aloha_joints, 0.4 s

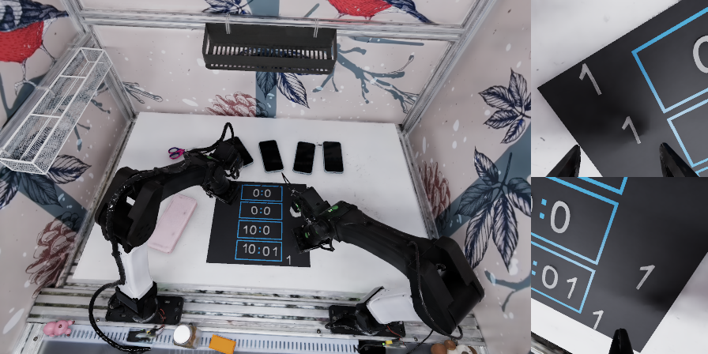R joints 38 81 45 -41 -8 18, 194 -121 55, 7 25 -97, 37 -91 -21, 0. L joints -26 110 74 -39 1 2, 360 124 35, 20 -10 -97, -47 -88 0, 63. Camera -113 -13 872, 55 1 -83, 5 -100 2
[-0.448, 1.925, 1.291, -0.682, 0.011, 0.029, 0.68, 0.662, 1.417, 0.792, -0.722, -0.140, 0.308, 0.00]

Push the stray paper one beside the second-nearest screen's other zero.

[-0.450, 1.912, 1.295, -0.683, 0.009, 0.027, 0.68, 0.835, 1.394, 0.748, -0.742, -0.040, 0.835, 0.00]
